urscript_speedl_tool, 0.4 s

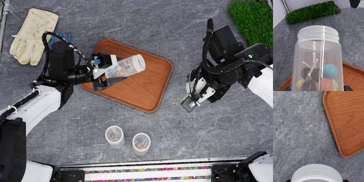R 182 699 277, -28 95 13, -69 -29 66, 56. L -44 706 339, 92 28 28, 23 20 -95, 55. Camera 864, 1 94 35, 100 -1 0

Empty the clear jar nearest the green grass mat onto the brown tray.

speedl(in_tool([-0.028, -0.038, 0.111, 0.31, -0.11, 0.09]), a=5) # right
rq_move(213) # right
speedl(in_tool([-0.090, -0.023, -0.026, -0.04, -0.21, -0.23]), a=5) # left
rq_move(218) # left
